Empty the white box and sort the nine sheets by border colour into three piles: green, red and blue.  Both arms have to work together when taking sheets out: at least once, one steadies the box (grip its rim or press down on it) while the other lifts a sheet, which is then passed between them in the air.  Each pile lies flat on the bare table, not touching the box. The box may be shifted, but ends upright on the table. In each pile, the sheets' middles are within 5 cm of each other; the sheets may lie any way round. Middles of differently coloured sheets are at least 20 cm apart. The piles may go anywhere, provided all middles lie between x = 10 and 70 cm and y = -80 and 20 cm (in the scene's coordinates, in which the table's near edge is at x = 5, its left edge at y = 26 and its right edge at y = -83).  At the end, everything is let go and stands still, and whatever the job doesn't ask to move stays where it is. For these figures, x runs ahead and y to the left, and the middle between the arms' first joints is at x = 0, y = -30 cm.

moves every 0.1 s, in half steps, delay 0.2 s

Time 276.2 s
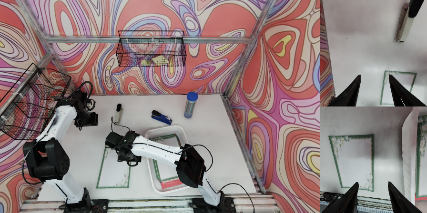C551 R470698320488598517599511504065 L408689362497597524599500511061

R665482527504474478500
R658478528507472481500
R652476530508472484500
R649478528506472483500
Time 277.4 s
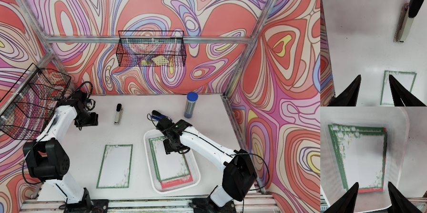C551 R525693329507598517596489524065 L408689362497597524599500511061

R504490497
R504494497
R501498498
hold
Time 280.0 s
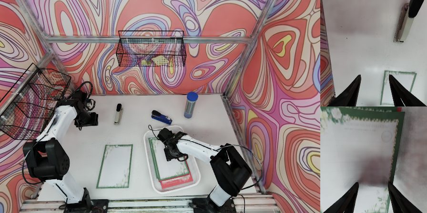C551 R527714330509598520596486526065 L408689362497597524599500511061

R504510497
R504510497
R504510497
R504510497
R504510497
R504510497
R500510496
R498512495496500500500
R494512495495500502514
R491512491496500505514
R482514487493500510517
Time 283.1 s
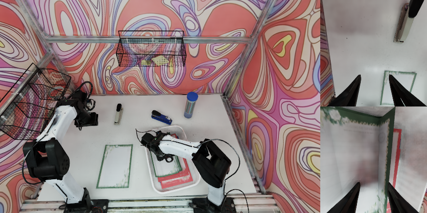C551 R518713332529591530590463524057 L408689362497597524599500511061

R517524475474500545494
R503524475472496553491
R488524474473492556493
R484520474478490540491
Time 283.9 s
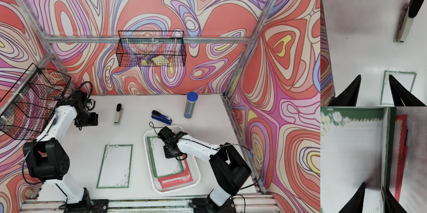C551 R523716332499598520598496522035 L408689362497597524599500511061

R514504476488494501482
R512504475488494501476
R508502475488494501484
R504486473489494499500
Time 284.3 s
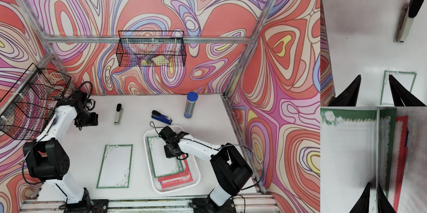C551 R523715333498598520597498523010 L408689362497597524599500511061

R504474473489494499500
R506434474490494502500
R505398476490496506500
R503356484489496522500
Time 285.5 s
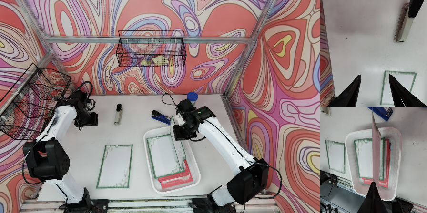C551 R527673336472595512594526521001 L408689362497597524599500511061

R490478471493492510500
R490478480497494510500
R490476484500494509500
R490478488503496508500
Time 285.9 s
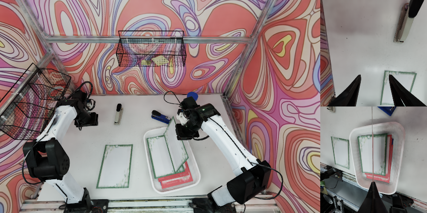C551 R528671332468595506593530520001 L408689362497597524599500511061

R494480495504496506500
R495486496505498504500
R497490496
R499494497
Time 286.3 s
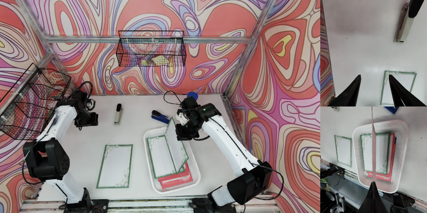C551 R527669331465594505592533522001 L408689362497597524599500511061

R500500500
hold
hold
hold
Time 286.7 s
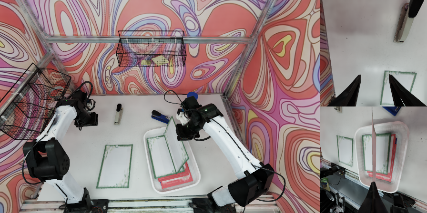C551 R527668331464593506591534523001 L408689362497597524599500511061

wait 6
R466496497500502500500
R431490491499506502500
R384480486499510502500
R359472492498518504500
R346476496498526504500
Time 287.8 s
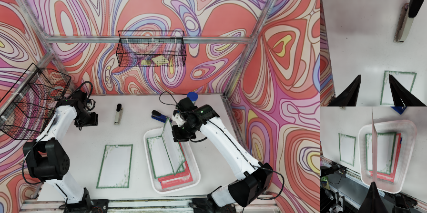C551 R520667328464593505591534526001 L408689362497597524599500511061

R343484497498530504500
R343500497498532504500
R343510499498534504500
R343526499499534502500
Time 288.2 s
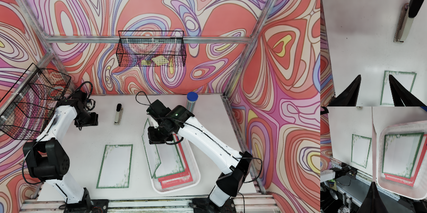C551 R493663323461592506590536524001 L408689362497597524599500511061

R343534499499532502500
R344542500501532503500
R346546501501530503500
R347548499502530510500
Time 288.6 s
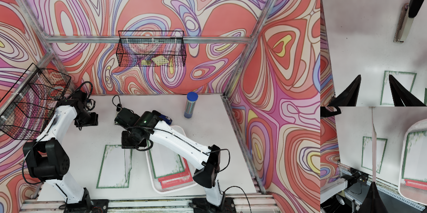C551 R466666319460591508591538516001 L408689362497597524599500511061

R353554495502528514500
R402584495499524502500
R439604502497522492500
R506616510497518479500
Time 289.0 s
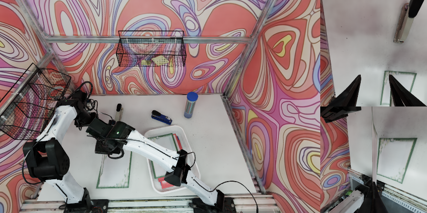C551 R438672316452587513588547510001 L408689362497597524599500511061

R547610518498514477500
R578586522503512484500
R567528531512508503500
R554510540516508508500
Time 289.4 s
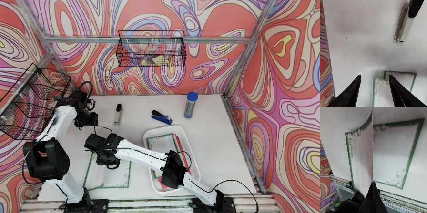C551 R443698312472596508596528503001 L408689362497597524599500511061

R549524542517506502500
R546556538514504489500
R553582528511502478500
R546572525511502478500
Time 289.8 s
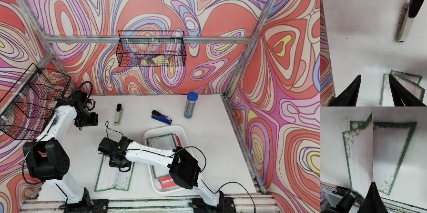C551 R454705313476596511597524502001 L408689362497597524599500511061

R541564525510502480500
R528544525510502485500
R520534523506504487500
R515526520504504491500
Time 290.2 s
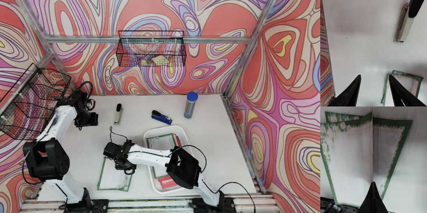C551 R460714314483598513599516503001 L408689362497597524599500511061

R515526520504504491500
R515524519504504491500
R515524519504504491500
R514522516503502490500
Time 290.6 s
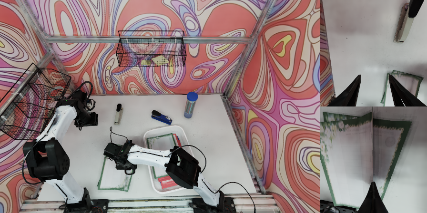C551 R461715314484598514599516503001 L408689362497597524599500511061

R511516510501502494500
R505506503
hold
R502496496
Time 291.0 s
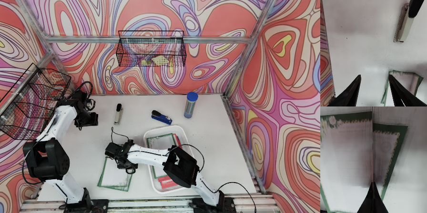C551 R462718317488598515599512502001 L408689362497597524599500511061

R502496496
R502496496
R499496497
R499496497
R499496497
R498496499
R498496499
R498496499
R500492500499500502523
R503488499500500500523
R504474500501500503540
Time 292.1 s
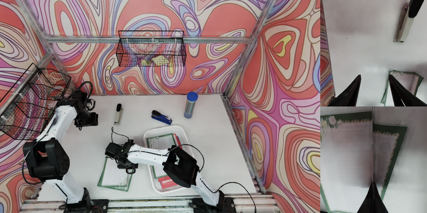C551 R462718317488598516599512502004 L408689362497597524599500511061

R507460499501500503527
R505428503501500503528
R503398504502500505515
R518358509504498506512
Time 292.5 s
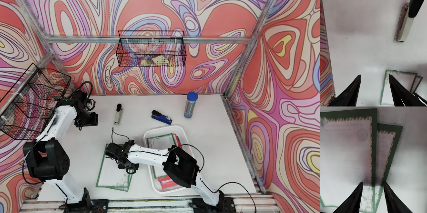C551 R464718316491599514600509502050 L408689362497597524599500511061

R541338511503494504505
R598372519503490495500
R641416526503484486500
R674462527502480479500
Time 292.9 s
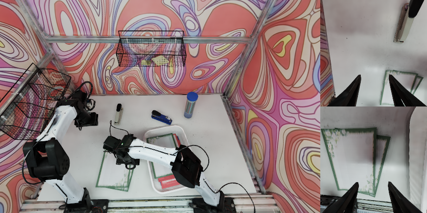C551 R466701318488598516599511503065 L408689362497597524599500511061

R677484529502478477500
R668490530505474480500
R660484531507472481500
R651482533508470484500
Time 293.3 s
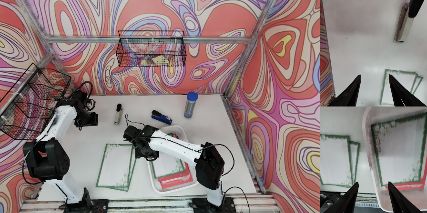C551 R492694322498599514600501508065 L408689362497597524599500511061

R646482533508470484500
R615488525507474486500
R583490516505476489500
R542494509505482494500
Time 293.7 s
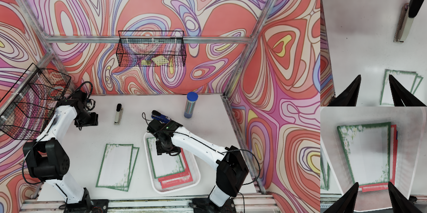C551 R518692327504599515598493516065 L408689362497597524599500511061

R519496502504486497500
R506496501503490499500
R504494500504494500500
R504494500
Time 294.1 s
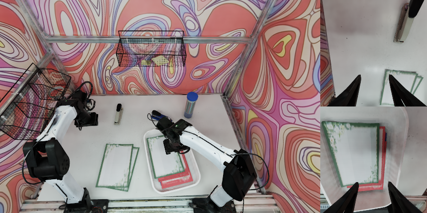C551 R525692329507598516597489524065 L408689362497597524599500511061

R504494502
R502494501
R499496502
hold
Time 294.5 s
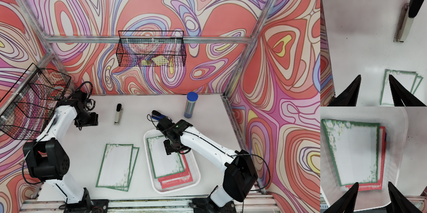C551 R526692328507598517596489525065 L408689362497597524599500511061

hold
hold
R484528514
R469558527
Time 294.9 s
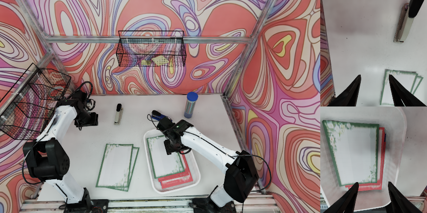C551 R526691329507598517596488526065 L408689362497597524599500511061

R465600532
R465636532
R474614521
R477574520
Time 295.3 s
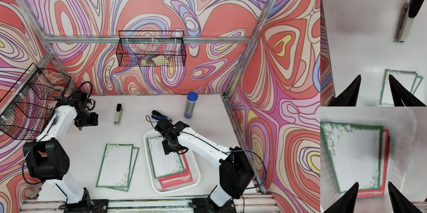C551 R524700331508598517596488526065 L408689362497597524599500511061

R477540520505500507500
R481534515504500506500
R490540506
R494542499
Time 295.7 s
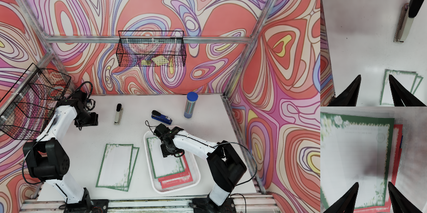C551 R522711333507598518596489525065 L408689362497597524599500511061

R496534500
R496524500
R496518500
R497518496
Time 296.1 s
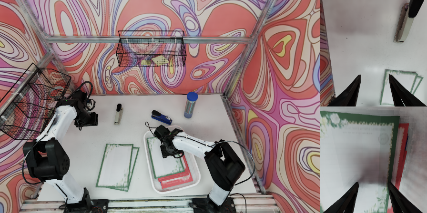C551 R521715334506598519596489525065 L408689362497597524599500511061

R497518496
R498518495
R500516496
R500512496
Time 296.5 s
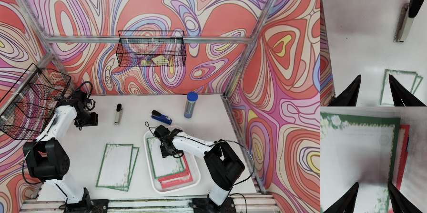C551 R521715334506598519596489525065 L408689362497597524599500511061

R500512496
R500510496
R500510496
R500510496
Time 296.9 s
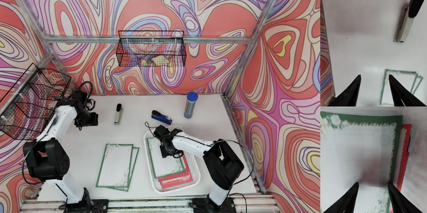C551 R521715334506598519596489525065 L408689362497597524599500511061

R500510496
R500510496
R500510496
R500510496
R500510496
R503510495
R504508495
R506508496496500498514
R506508496496500498514
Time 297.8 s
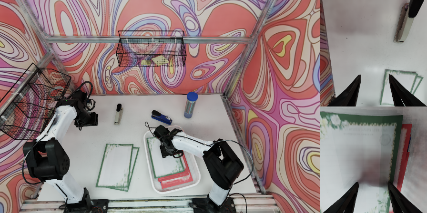C551 R521715334506598519596489525065 L408689362497597524599500511061

R503510495495498506517
R494514495494498513511
R486516491493498519506
R477516489493498523500
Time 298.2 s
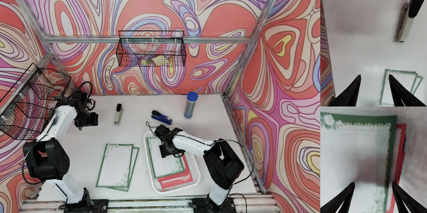C551 R523715335508598519596488524085 L408689362497597524599500511061

R477516489494496522500
R480514490496496518500
R493512492495496511492
R509512491496498505492
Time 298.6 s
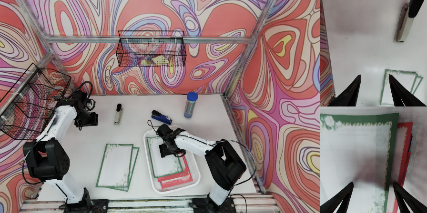C551 R521716335499599517597497524087 L408689362497597524599500511061

R519510489496498500486
R525510490495498497490
R526504488500498478495
R524500487504498460500
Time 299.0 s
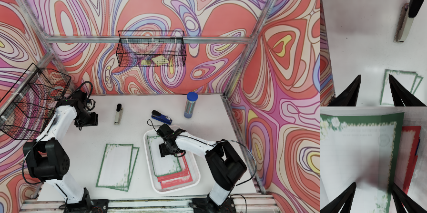C551 R519717335493598517597503525074 L408689362497597524599500511061

R524494492508500446495
R525492490512502439495
R528494487512504439492
R531496486511506441494
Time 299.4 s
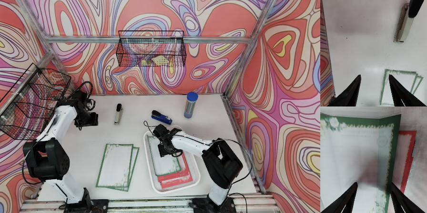C551 R518715336505598521596490527069 L408689362497597524599500511061

R533500487507506450491
R536504486504508460494
R537510487496506485490
R536516486489506504493
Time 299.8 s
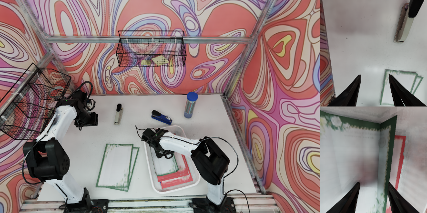C551 R516714336525593528591467526058 L408689362497597524599500511061

R534520485483504525490
R526522484477502542494
R514522480475498550490
R501520480475494552493
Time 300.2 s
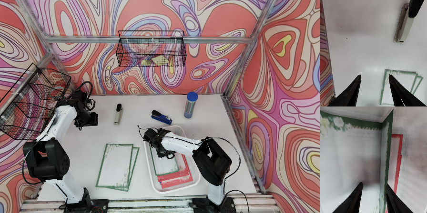C551 R519715336521594527593472523046 L408689362497597524599500511061

R494516479480492537491
R493512479484492523494
R502508481488492510492
R512508484492494503494
